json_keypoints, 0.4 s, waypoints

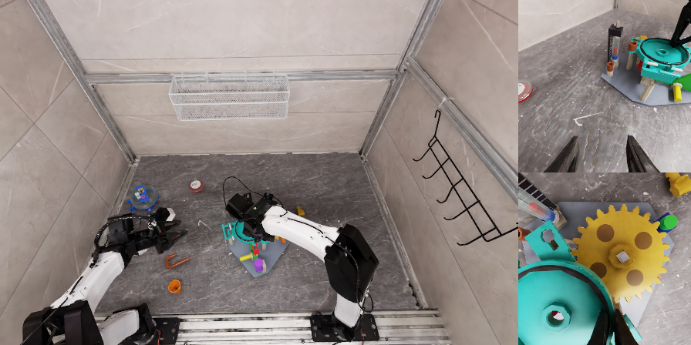R 279 -61 113, 34 -10 -93, -29 -96 0, 8. L 283 220 136, 53 -73 -43, -81 -59 0, 41. Camera -104 -50 896, 64 0 -77, -2 -100 -1
{"right": {"points": [237.8, -49.2, 225.5, 283.0, -48.2, 113.4, 274.9, -74.8, 113.4]}, "left": {"points": [218.9, 307.4, 187.7, 258.0, 202.0, 135.9, 307.2, 238.0, 135.8]}}

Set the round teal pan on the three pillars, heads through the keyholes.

{"right": {"points": [237.3, -45.8, 220.6, 280.2, -47.9, 108.1, 274.6, -67.1, 108.2]}, "left": {"points": [218.8, 307.3, 187.7, 258.2, 202.1, 135.8, 306.8, 237.6, 135.6]}}
